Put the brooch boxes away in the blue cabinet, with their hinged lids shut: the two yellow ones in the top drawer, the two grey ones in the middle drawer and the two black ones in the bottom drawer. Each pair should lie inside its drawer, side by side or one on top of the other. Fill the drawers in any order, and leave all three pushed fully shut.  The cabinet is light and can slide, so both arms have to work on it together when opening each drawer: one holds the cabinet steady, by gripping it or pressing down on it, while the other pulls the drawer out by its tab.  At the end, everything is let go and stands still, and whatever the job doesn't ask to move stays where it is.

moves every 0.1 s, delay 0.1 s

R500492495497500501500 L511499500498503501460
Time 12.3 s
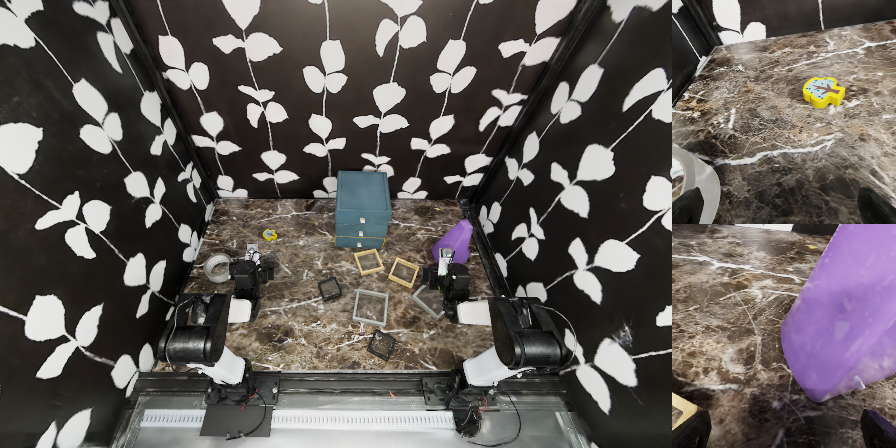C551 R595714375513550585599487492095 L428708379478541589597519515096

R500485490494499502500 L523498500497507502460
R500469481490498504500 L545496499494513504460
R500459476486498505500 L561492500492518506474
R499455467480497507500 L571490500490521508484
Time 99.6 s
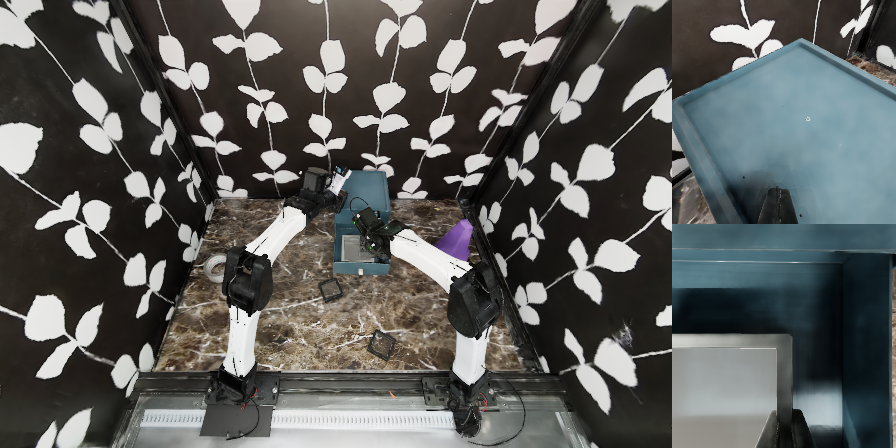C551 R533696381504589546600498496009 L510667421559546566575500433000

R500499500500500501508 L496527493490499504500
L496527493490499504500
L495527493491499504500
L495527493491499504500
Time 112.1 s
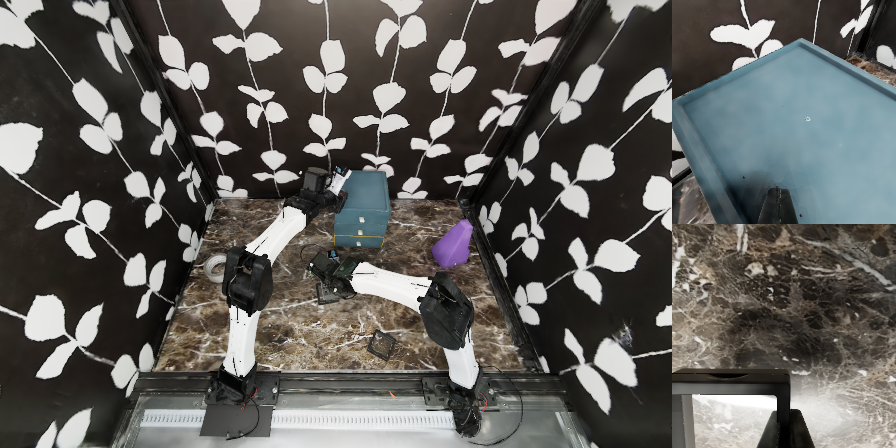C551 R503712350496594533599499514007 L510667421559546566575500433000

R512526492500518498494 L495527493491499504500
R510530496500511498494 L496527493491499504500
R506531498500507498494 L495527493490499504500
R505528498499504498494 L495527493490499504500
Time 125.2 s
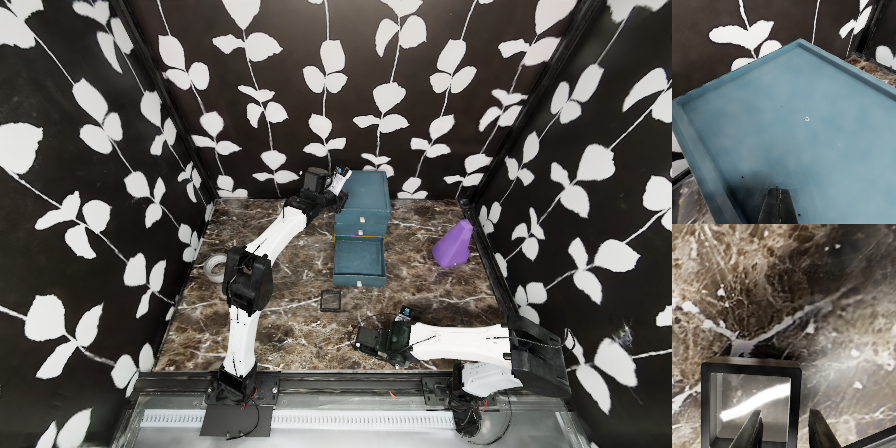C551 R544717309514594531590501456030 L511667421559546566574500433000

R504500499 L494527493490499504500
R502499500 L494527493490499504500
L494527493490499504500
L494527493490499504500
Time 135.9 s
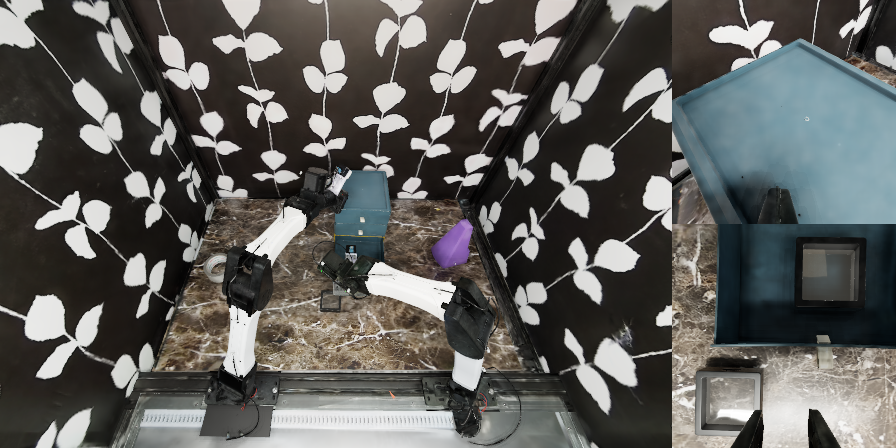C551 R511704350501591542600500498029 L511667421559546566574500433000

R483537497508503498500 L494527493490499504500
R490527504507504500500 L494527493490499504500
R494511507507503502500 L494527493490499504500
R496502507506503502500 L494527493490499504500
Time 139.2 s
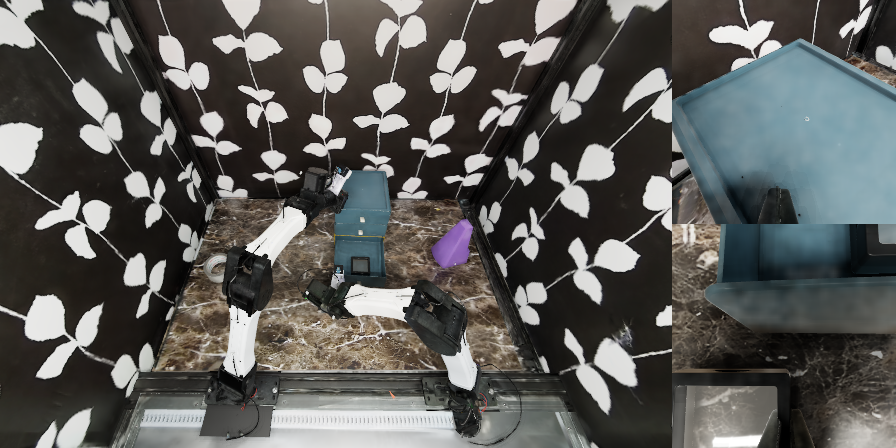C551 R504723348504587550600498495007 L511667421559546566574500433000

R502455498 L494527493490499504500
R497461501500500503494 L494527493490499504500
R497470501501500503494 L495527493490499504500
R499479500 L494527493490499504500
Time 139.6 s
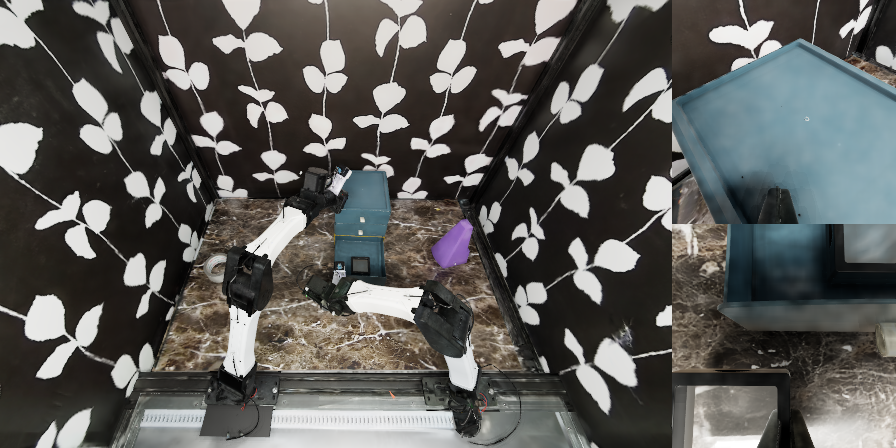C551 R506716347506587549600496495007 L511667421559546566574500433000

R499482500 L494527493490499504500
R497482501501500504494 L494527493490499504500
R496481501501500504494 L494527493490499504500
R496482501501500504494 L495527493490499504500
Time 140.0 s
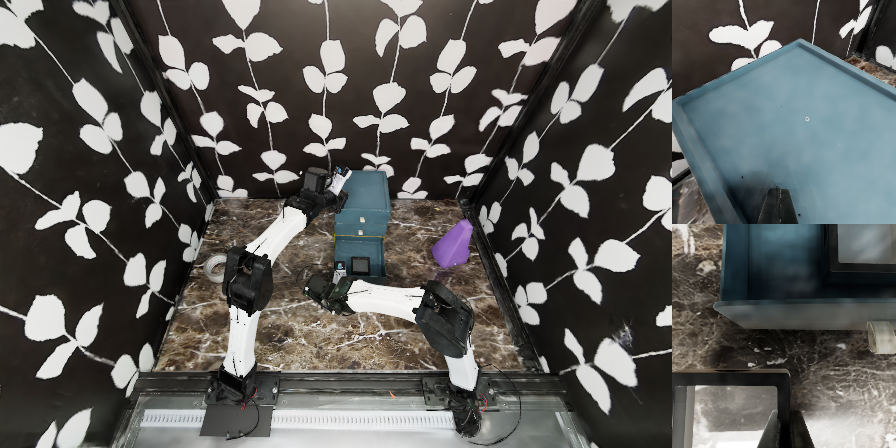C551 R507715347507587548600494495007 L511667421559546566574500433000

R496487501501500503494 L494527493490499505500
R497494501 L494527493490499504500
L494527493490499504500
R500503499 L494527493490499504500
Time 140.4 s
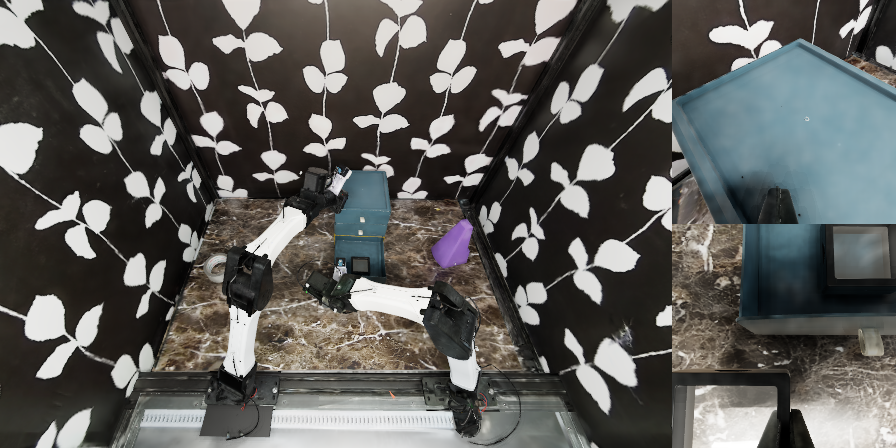C551 R506711347505587549600498495007 L511667421559546566574500433000

R499503499 L494527493490499505500
R499502500 L494527493490499504500
R499502500 L494527493490499504500
R499503499 L494527493490499504500
R500503499 L494527493490499504500
R500503499 L494527493490499504500
R500503499 L494527493490499504500
R500503499 L494527493490499504500
R500503499 L494527493490499504500
R500503500 L494527493490499504500
R501503500 L494527493490499504500
R501503500 L494527493490499504500
R501503500 L494527493490499504500
R501503500 L494527493490499504500
R506493498 L494527493490499504500
R512483497500499500494 L494527493490499504500
R522467500500498501494 L494527493490499505500
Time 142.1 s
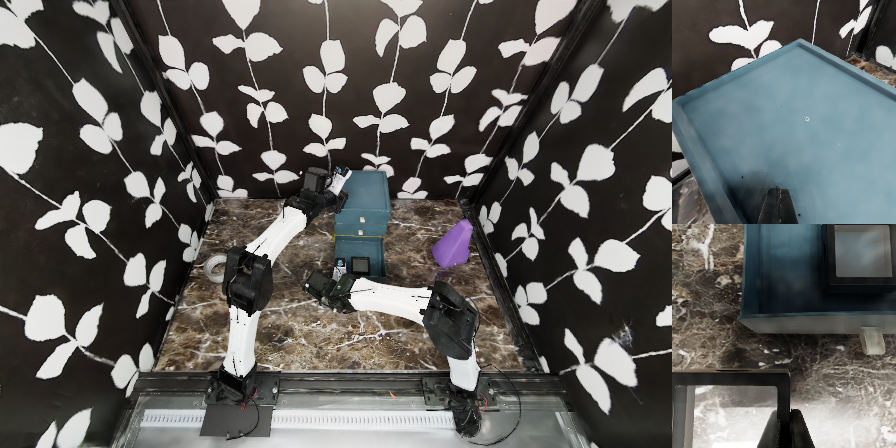C551 R506711347505587549600497495007 L511667421559546566574500433000

R531452503501497501494 L494527493490499504500
R538450520502497501494 L494527493490499504500
R544457535502497500494 L494527493490499504500
R547478551500498498494 L494527493490499504500
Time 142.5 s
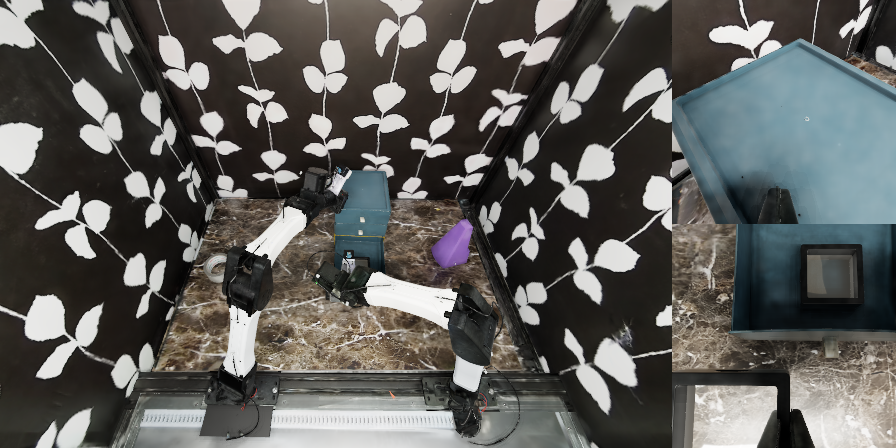C551 R513699350502587550600501495007 L511667421559546566574500433000

R545490559499497497494 L494527493490499504500
R537498558499496498494 L494527493490499504500
R526500557500495500494 L494527493490499504500
R515506547501494501494 L494527493490499504500
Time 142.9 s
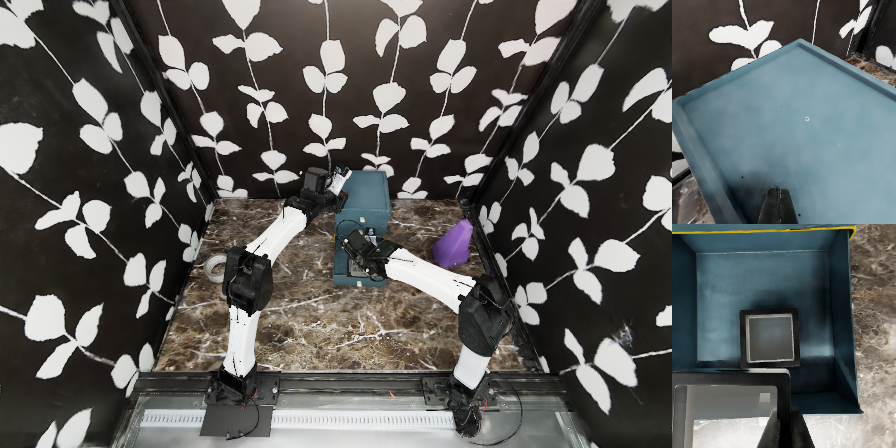C551 R529697368507588548600498490007 L511667421559546566574500433000

R509510538501494501494 L494527493490499504500
R503514525502495501494 L494527493490499504500
R499517519502496502494 L494527493490499504500
R497523513503497502494 L494527493490499504500
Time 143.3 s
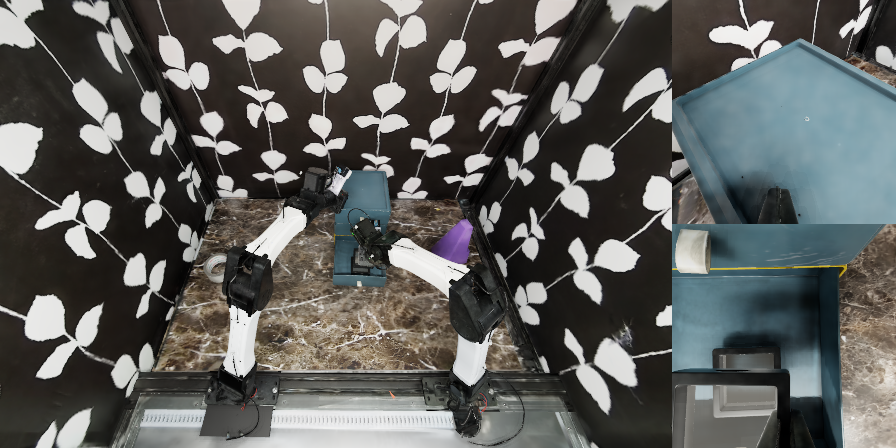C551 R534703377506588546600497492007 L511667421559546566574500433000

R499530508502497501494 L494527493490499504500
R501531506 L494527493490499504500
R500526507 L494527493490499504500
R500513508503499502494 L494527493490499504500
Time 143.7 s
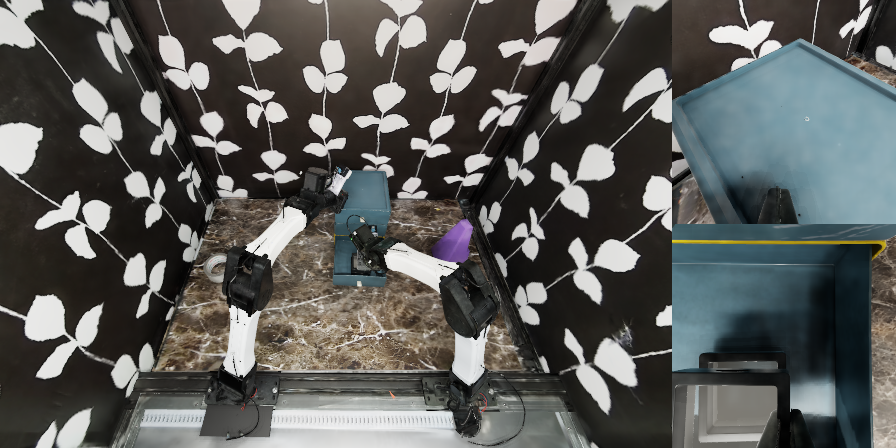C551 R533712378506589546600496494007 L511667421559546566574500433000

R500504508503499502494 L494527493490499504500
R501500507503499502494 L494527493490499504500
R502500506 L494527493490499504500
R503500504 L494527493490499504500
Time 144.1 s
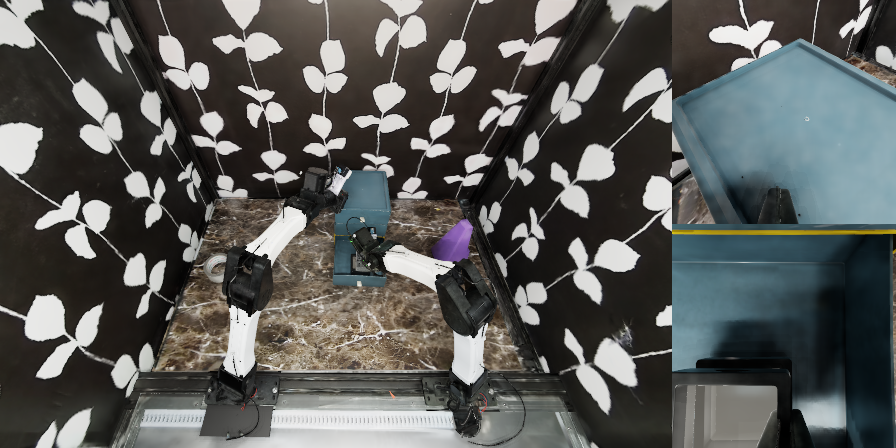C551 R532714379504588547600498495007 L511667421559546566574500433000

R503500503 L494527493490499504500
R503500503 L495527493490499504500
R501499502 L494527493490499504500
R500498501 L494527493490499504500
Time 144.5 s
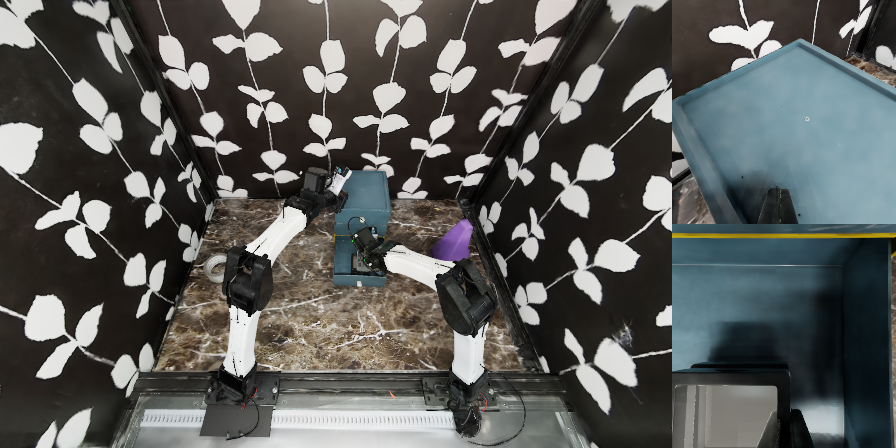C551 R533715380504588548600498495007 L511667421559546566574500433000

R500498500 L494527493490499504500
R500498500 L494527493490499504500
R500498500 L494527493490499504500
R500497500 L494527493490499504500
R500497500 L494527493490499505500
R500497500 L494527493490499504500
R500497500 L494527493490499504500
R500498500 L494527493490499504500
R500498500 L494527493490499504500
R500498500 L494527493490499505500
R500498500 L494527493490499504500
R500498500 L494527493490499504500
R500498500 L494527493490499504500
R500498500 L494527493490499504500
L494527493490499504500
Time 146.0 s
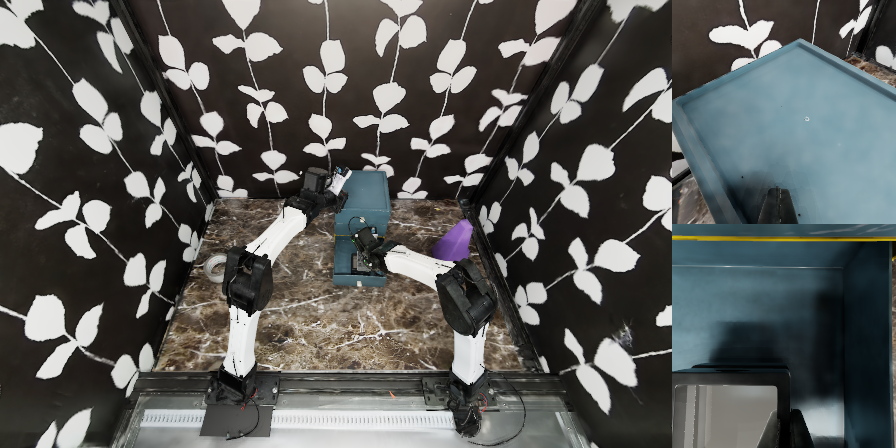C551 R533715380504588548600498496007 L511667421559546566574500433000

L494527493490499504500
L494527493490499504500
L494527493490499504500
R500500500500500500514 L494527493490499504500
R500500500500500500511 L494527493490499504500
R500500500500500500508 L494527493490499504500
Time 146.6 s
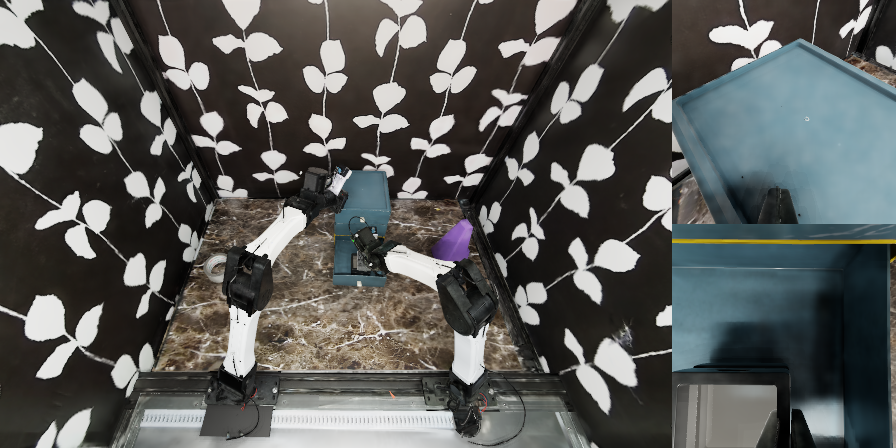C551 R533714380503587548600499496013 L511667421559546566574500433000

L494527493490499504500
L494527493490499504500
L494527493490499504500
R500493500 L494527493490499504500
R500485499 L494527493490499504500
R500473500 L494527493490499504500
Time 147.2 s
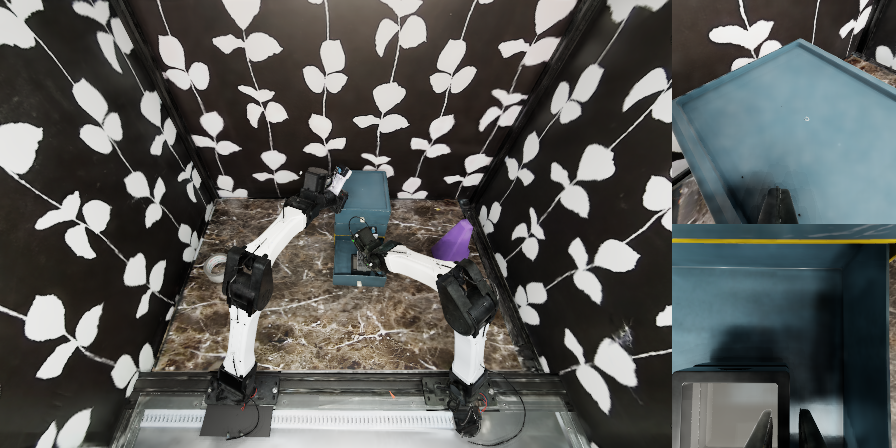C551 R533714380504588548600498496018 L511667421559546566574500433000

R499463502 L494527493490499504500
R497460497504500500500 L494527493490499504500
R497464490505500499500 L495527493490499504500
R494474470510501498519 L494527493490499505500
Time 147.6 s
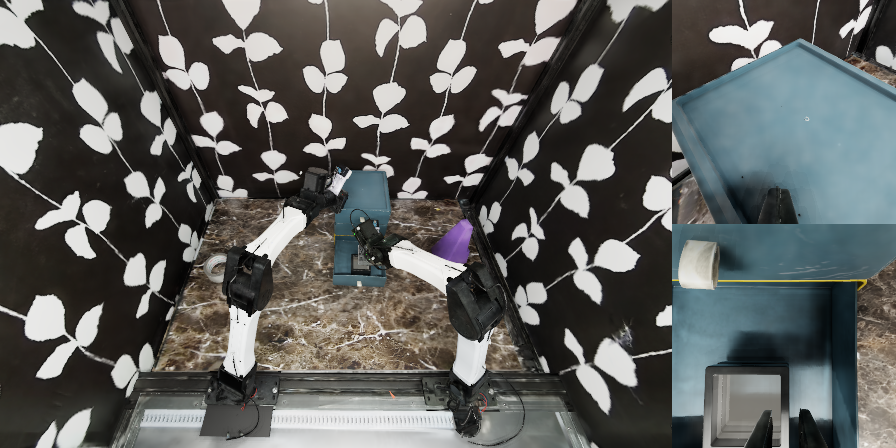C551 R533704380502586550600500496018 L511667421559546566574500433000

R488482455514501497519 L494527493490499504500
R484495442518501497511 L494527493490499504500
R481500443522503499500 L494527493490499504500
R483513458525505500500 L494527493490499504500
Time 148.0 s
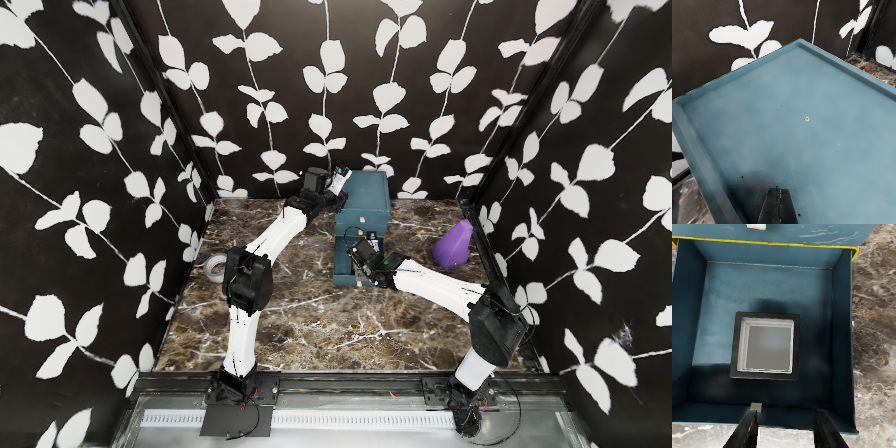C551 R529699363502580560600497501036 L511667421559546566574500433000

R484523471526507502500 L494527493490499504500
R487529493527508503500 L494527493490499504500
R488532507527508504500 L494527493490499504500
R490523523523507504500 L494527493490499504500
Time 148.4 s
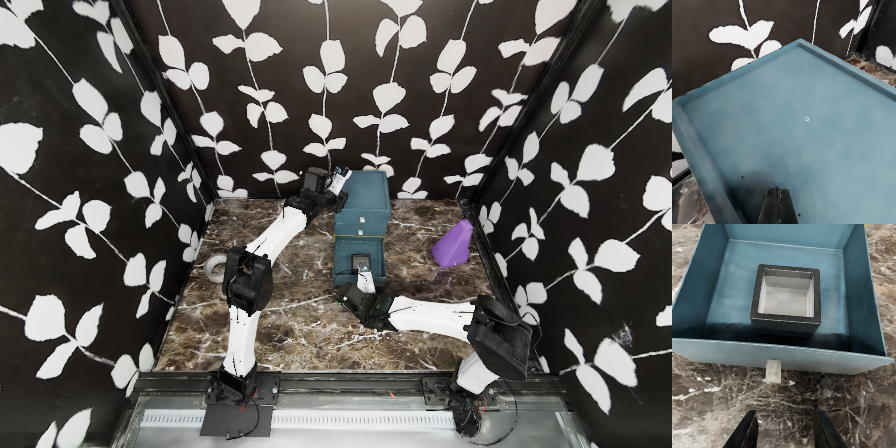C551 R525708350503567574600494501036 L511667421559546566574500433000

R492512530519506504500 L494527493490499504500
R493498536515504505500 L494527493490499504500
R497496540513503503500 L494527493490499504500
R501499548510502500500 L494527493490499504500
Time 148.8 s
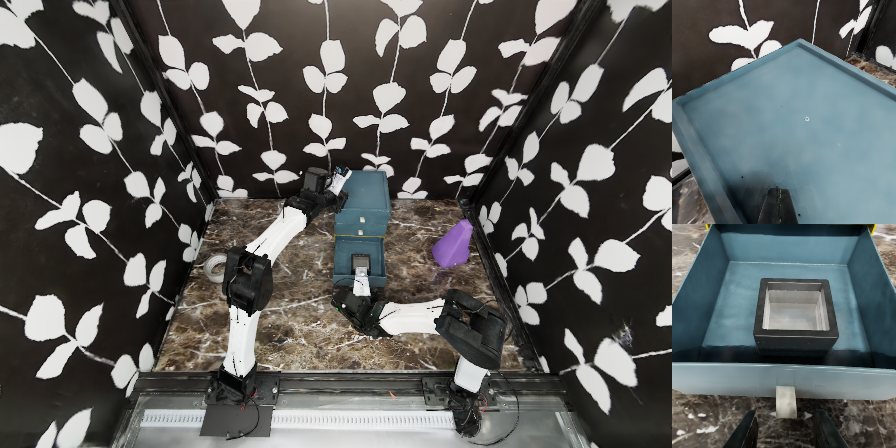C551 R522713357504555583600499497036 L511667421559546566574500433000

R500501555509501498500 L494527493490499504500
R497500561508500498500 L494527493490499504500
R494497564509499500500 L494527493490499505500
R493496564509498500500 L494527493490499504500
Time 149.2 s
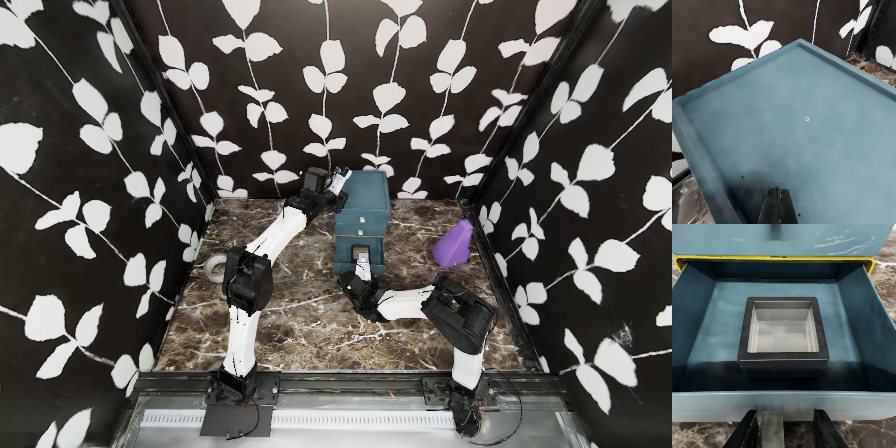C551 R525714373507549587600498493036 L511667421559546566574500433000

R493497564509497500500 L494527493490499504500
R493497558508497500500 L494527493490499504500
R492497551507497501500 L494527493490499504500
R492497539506497501500 L494527493490499504500
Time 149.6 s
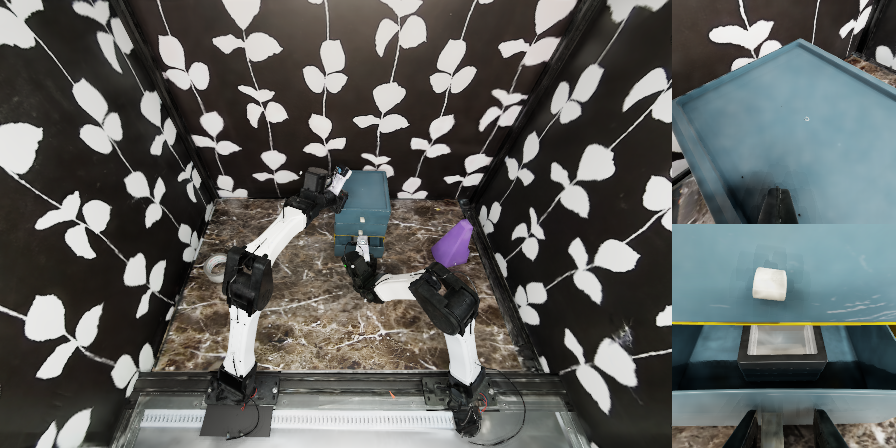C551 R526713392508544589600497492036 L511667421559546566574500433000

R491499529504497501500 L494527493490499504500
R492502522503497501500 L494527493490499504500
R493504519502498501500 L494527493490499504500
R494506514 L494527493490499504500
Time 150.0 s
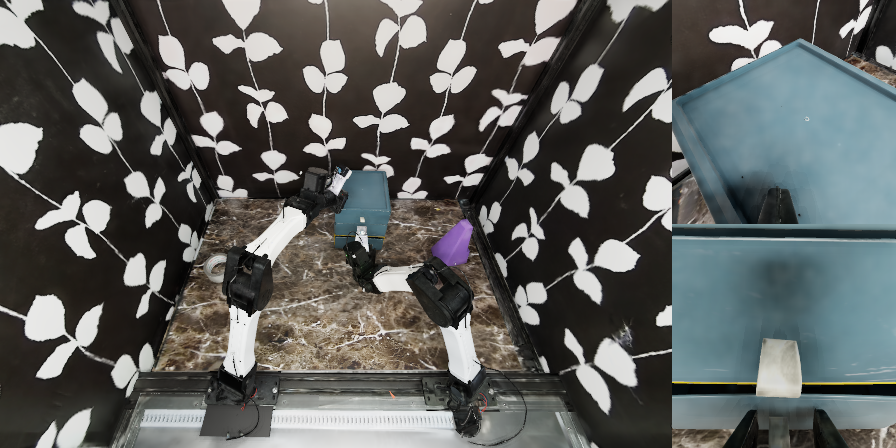C551 R525711400506541591600498494036 L511667421559546566574500433000

R495507510 L494527493490499504500
R495507507 L494527493490499504500
R495507506 L494527493490499504500
R495507506 L494527493490499504500
R496507506 L494527493490499504500
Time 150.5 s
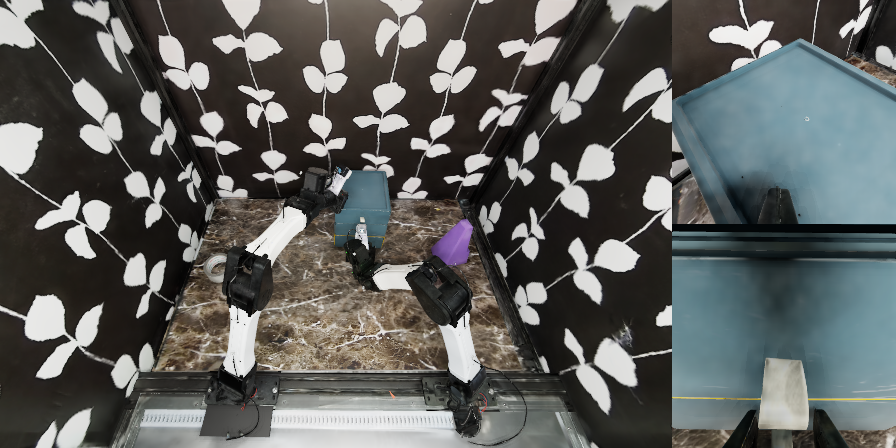C551 R525711402506541591600498494036 L511667421559546566574500433000

R497506505 L494527493490499504500
R498503503 L494527493490499504500
R499500503 L494527493490499504500
R499499502 L494527493490499504500
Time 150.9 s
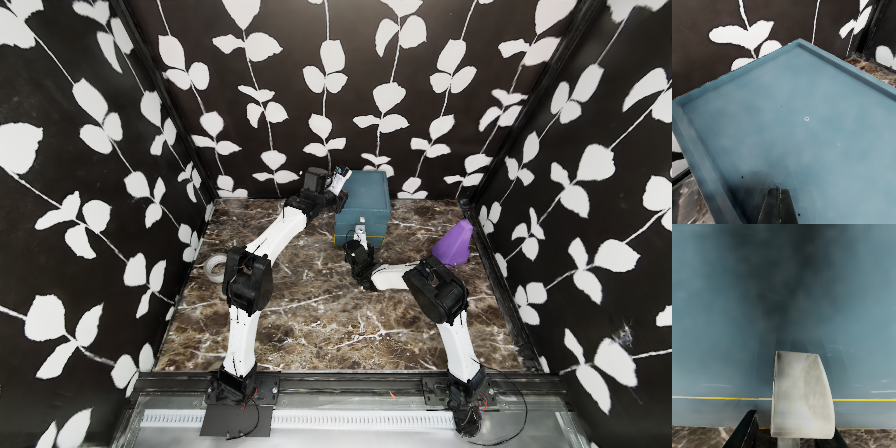C551 R524713402505541591600498495036 L511667421559546566574500433000

R499499502 L494527493490499505500
R499499492 L496518495490499505500
R498499482 L498509497490499504500
R498495471501500500524 L499497498491499504500
R500491462500500500524 L499486499493499503500
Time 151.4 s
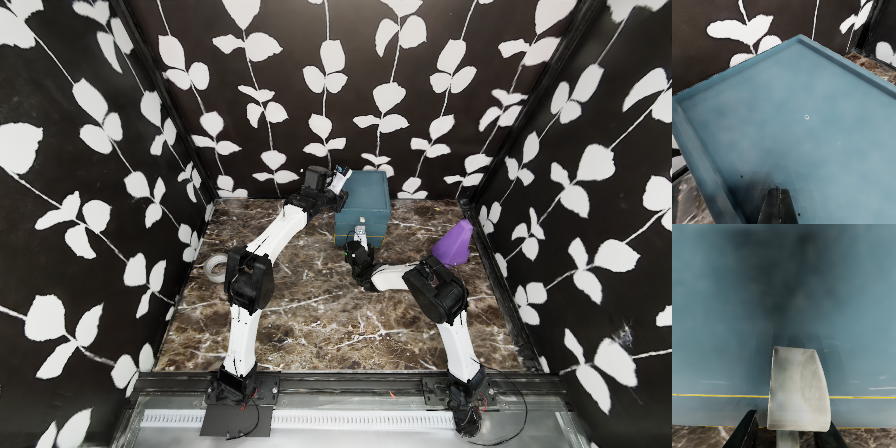C551 R524714401505541591600498495041 L511668421558550564574499433000

R498472463501501501514 L495474493495499502500
R499454470503502503500 L491462487498499501500
R502454479503503502500 L486453477501499500540
R507467481501504501500 L484444471504499499540
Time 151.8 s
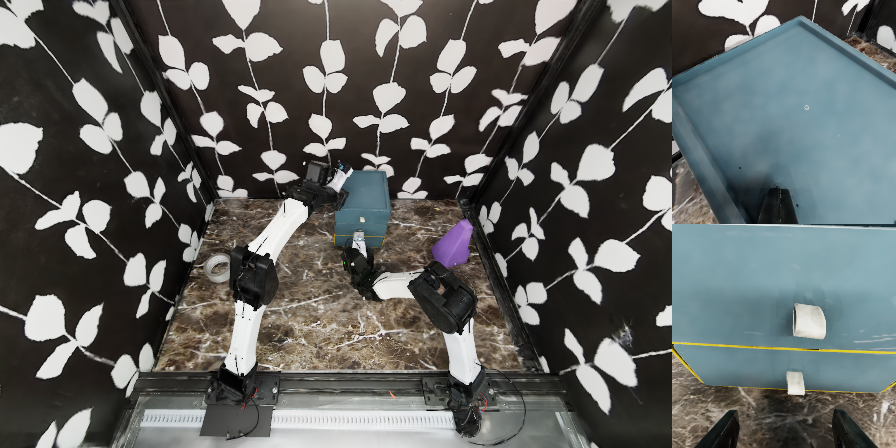C551 R522708393502540592600499498060 L510668419556558559574496433008

R509487484498503498500 L480439465505498498540
R508500486497503497500 L476436464507498497521
R507502487497502497500 L480435471510498496513
R506501488498502498500 L483436478511499495500
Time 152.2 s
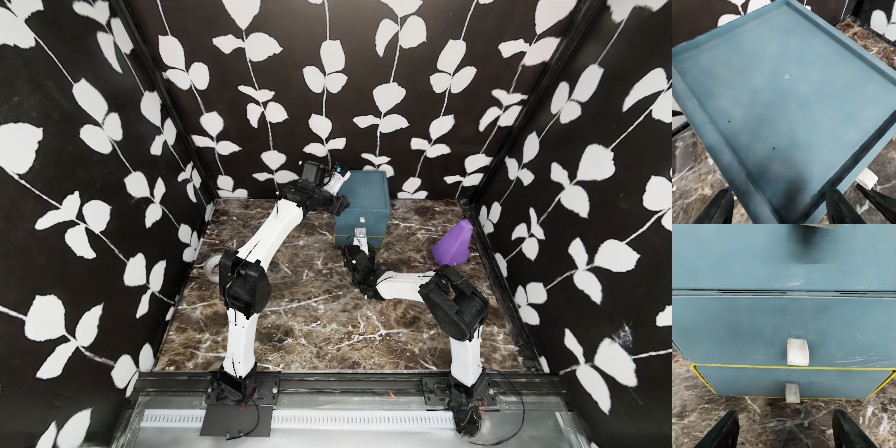C551 R522702391503539592600499497060 L506664409554564555575494434059

R505500488 L488442489512499494500
R505499489 L491451495511499495500
R504498491 L493456497511499495500
R503495495 L494456498511499495500
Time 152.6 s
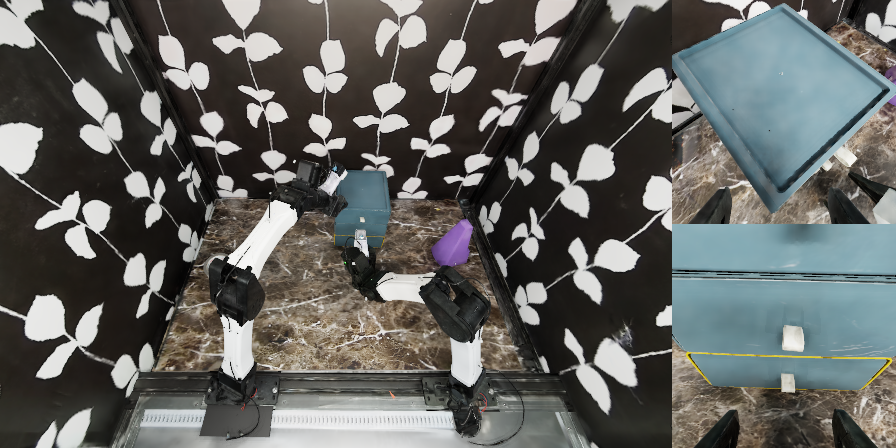C551 R523703389505540591600497496060 L504660405554563556575495434060

R502496498 L494455499511499495500
L494452499512499494500
L495454500512499494500
L497460500511499495500
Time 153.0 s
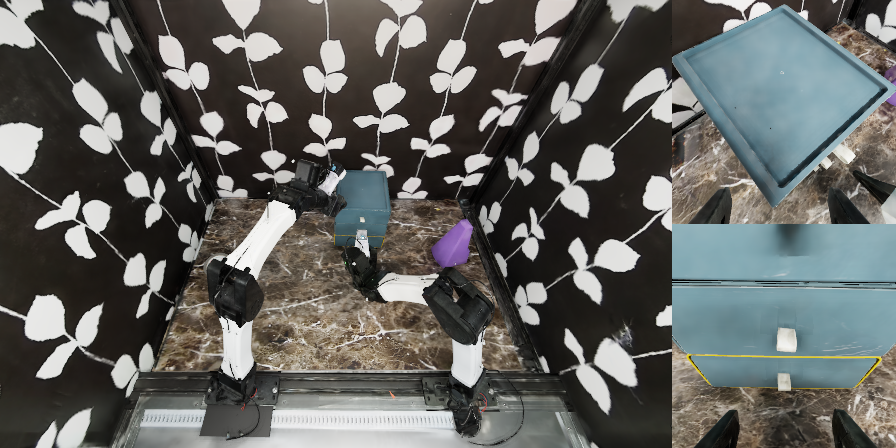C551 R524701388506540591600498495060 L503657405554562557575495434060

L500474502507500496500
L502491503503500498500
L502502503
L502506502
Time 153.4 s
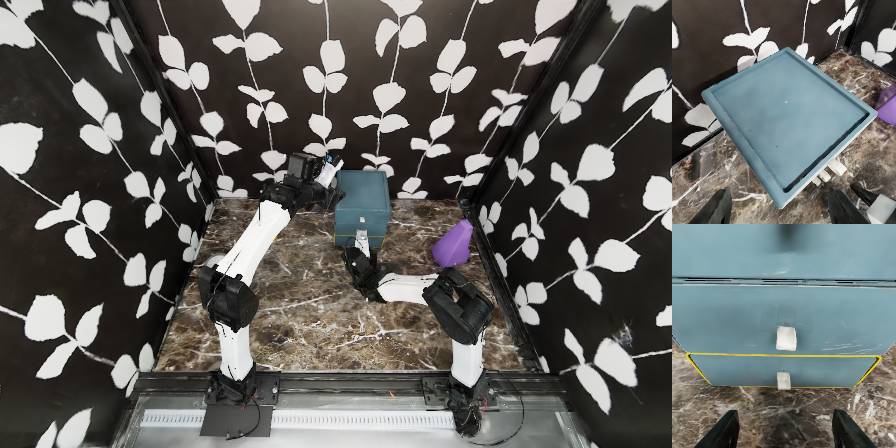C551 R524702388506540591600498495060 L502647404556554563575498434060

L502507502
L502507501
L501507502
L501507501
L501507501
L501506501
